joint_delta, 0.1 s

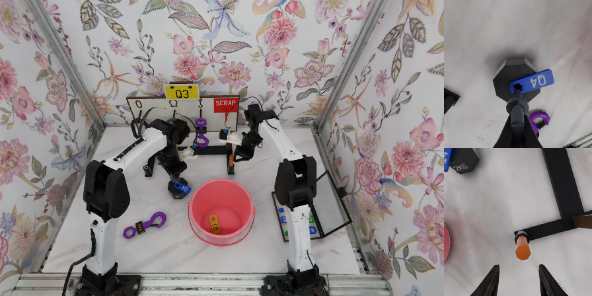R joints 14 130 123 -72 -23 -60, 452 -122 137, 8 42 -91, 97 -23 -2, 43. L joints -26 123 112 -81 1 23, 365 121 122, -2 0 -100, -76 -65 2, 11. Camera -130 -55 880, 64 0 -77, 0 -100 1

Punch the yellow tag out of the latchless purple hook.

R500496499500501502501 L500500496504499532495
